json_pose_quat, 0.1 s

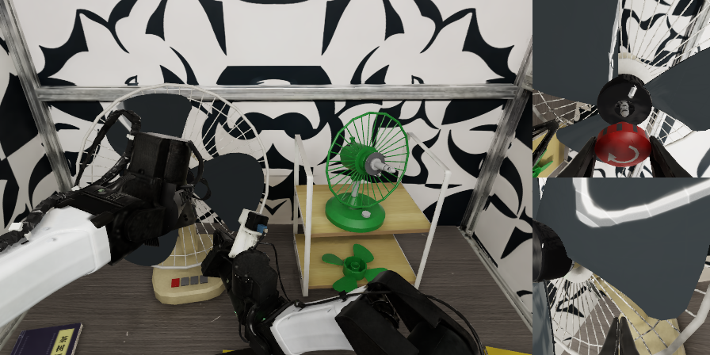R 504 101 193, 91 40 8, 38 -76 -52, 0. L 473 171 325, 90 14 -40, 36 26 90, 48. Camera -52 6 671, 85 0 -52, 0 -100 0
{"right": {"position": [0.504, 0.101, 0.193], "rotation": [0.342, -0.675, 0.048, -0.652], "gripper": 0.000}, "left": {"position": [0.473, 0.171, 0.325], "rotation": [0.396, 0.478, 0.687, 0.376], "gripper": 0.048}}

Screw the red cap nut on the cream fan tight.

{"right": {"position": [0.510, 0.104, 0.184], "rotation": [0.336, -0.689, 0.042, -0.641]}, "left": {"position": [0.485, 0.172, 0.322], "rotation": [0.397, 0.476, 0.685, 0.383], "gripper": 0.036}}
